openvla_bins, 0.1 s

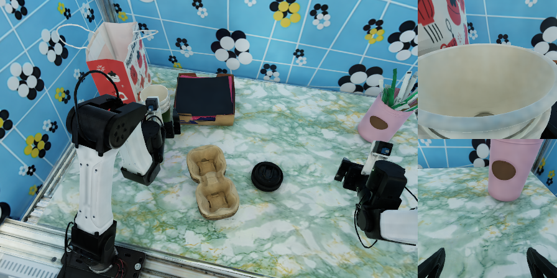R 430 76 763, 33 -42 85, 94 25 -24, 94. L -161 -87 887, -3 -74 67, 100 -3 1, 94. Camera 728, -1 -60 -80

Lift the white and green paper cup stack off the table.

128 128 128 128 128 128 255 128 128 128 128 128 128 255
